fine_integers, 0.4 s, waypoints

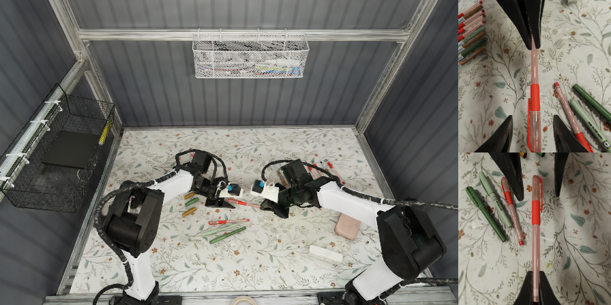R 288 -63 80, 15 61 -78, 97 -25 0, 8. L 317 43 77, -5 -76 -65, -94 26 -23, 46. Camera -134 61 877, 64 -1 -77, -2 -100 -1
28814,-6298,7999,-20758,-16062,-7343,808,31711,4296,7675,13894,-20347,8970,4581

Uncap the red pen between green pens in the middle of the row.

28840,-6307,7833,-20786,-16076,-7328,404,31667,4613,7284,14159,-20322,8944,4616
